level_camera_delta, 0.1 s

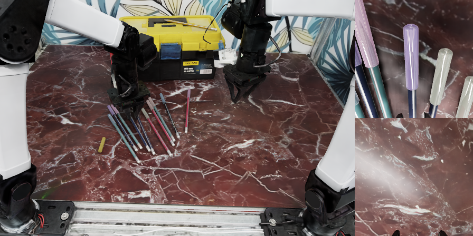R 178 413 503, 0 100 -1, 84 0 54, 32. L -117 506 517, 1 100 -1, 88 0 48, 16. Camera 534, 2 70 71, 100 -3 0

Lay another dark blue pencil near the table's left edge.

R499499502501500500499 L498504500499499501499
